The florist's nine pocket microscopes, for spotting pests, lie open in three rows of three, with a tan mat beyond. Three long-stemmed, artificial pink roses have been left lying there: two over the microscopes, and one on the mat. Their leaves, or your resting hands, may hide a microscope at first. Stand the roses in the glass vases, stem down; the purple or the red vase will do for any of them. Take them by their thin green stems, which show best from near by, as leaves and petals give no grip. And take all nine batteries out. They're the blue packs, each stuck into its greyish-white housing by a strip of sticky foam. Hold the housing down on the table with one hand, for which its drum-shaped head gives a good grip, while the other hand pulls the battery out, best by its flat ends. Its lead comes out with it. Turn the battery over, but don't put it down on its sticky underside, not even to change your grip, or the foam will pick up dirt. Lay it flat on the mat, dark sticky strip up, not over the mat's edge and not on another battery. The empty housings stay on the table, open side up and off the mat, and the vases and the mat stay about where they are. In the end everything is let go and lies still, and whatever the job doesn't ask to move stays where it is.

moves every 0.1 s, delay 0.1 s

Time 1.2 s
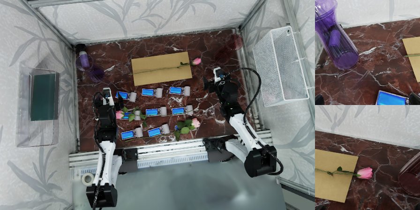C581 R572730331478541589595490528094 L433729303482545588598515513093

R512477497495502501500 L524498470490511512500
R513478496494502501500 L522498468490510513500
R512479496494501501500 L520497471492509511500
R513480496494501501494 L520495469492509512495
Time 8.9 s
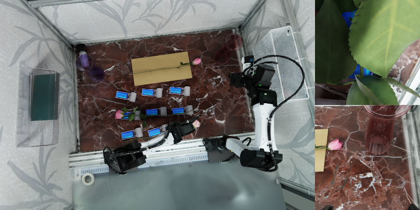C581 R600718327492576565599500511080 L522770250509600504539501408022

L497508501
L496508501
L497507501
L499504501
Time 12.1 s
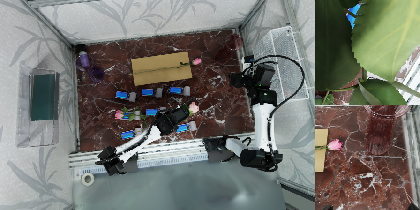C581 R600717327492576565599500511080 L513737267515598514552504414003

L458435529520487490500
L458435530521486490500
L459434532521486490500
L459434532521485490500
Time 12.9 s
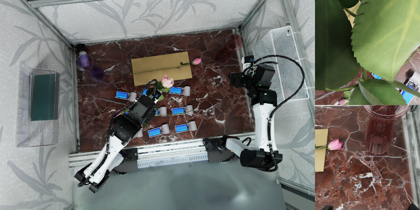C581 R600717327492576565599500511080 L485703285521583551578517440003

L461429530523486488500
L463427530524487488500
L463426530525487488500
L464427530525488488500
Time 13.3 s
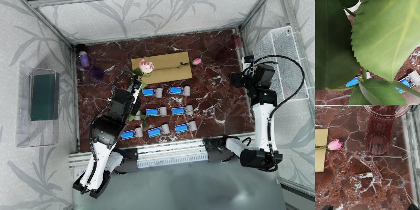C581 R600717327492576565599500511080 L470686295517571568589519459003

L465427531525488488500
L466428533525488488500
L466428534525488488500
L466428533525488488500
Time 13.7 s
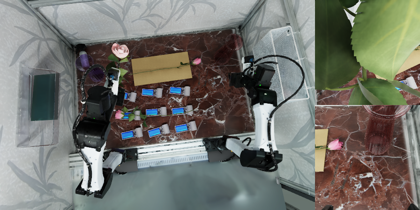C581 R600717327492576565599500511080 L456669304510555583596516478003

L464427532525487488500
L463427532526487487500
L465436529524488488500
L469446527522490489500
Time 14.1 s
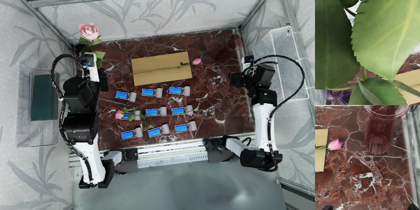C581 R600717327492576565599500511080 L444654313501541591599511494003

L472453525520491491500
L482461517517494493500
L479463518518494493500
L475464519519494493500
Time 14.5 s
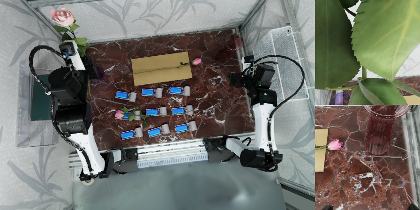C581 R600717327492576565599500511080 L432645322493529595600502507003

L472463521519493494500
L470467525519493494500
L470469526520493494500
L472469522520493495500
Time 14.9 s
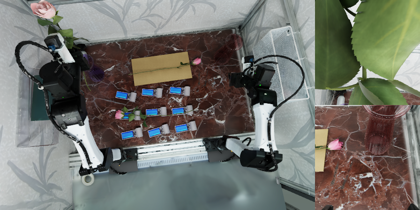C581 R600717327492576565599500511080 L423643329486521597599495516003

L470471523520493495500
L470474525519493495500
L470478525517493495500
L479480518514495496500
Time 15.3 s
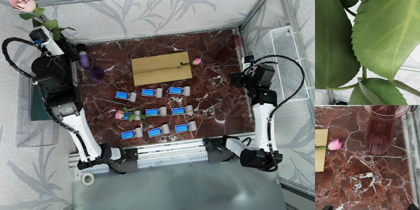C581 R600717327492576565599500511080 L414640335480512597597489521003

L483476512514495497500
L486469506515495498500
L485465504516495499500
L485468504515495499500
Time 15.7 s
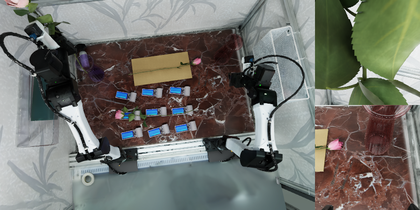C581 R600717327492576565599500511080 L408644343477511597595484525003

L487473505513496499500
L489476504512496500500
L491476503512496500500
L491476502512496500500
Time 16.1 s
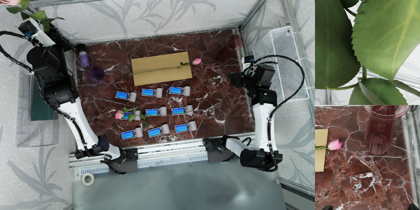C581 R600717327492576565599500511080 L404642345473506596594481527003

L490476502512496500500
L491478502511497500500
L493478501510497500500
L496477498509498501500
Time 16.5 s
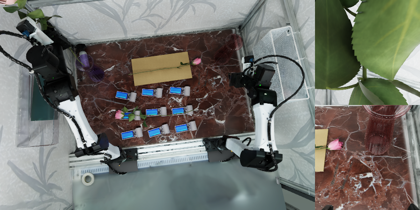C581 R600717327492576565599500511080 L401642347471504596593479529003

L498475497509498501500
L499476496509498501500
L499478496509498501500
L499483497507499501500
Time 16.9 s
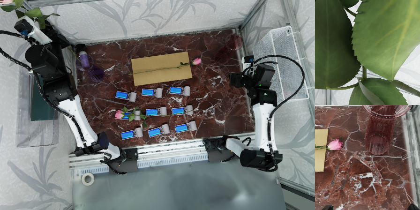C581 R600717327492576565599500511080 L401639347470501595593479529003

L500488498505500500500
L500492498
L500495499
L500498499
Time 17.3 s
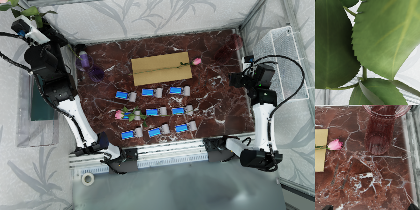C581 R600717327492576565599500511080 L401636347470497595593477529003

hold
L500503501
L500503501
L500503501
L500503501
L500503501
L500503501
L500503501
L500503501
L500503501
L500503501
L500502501
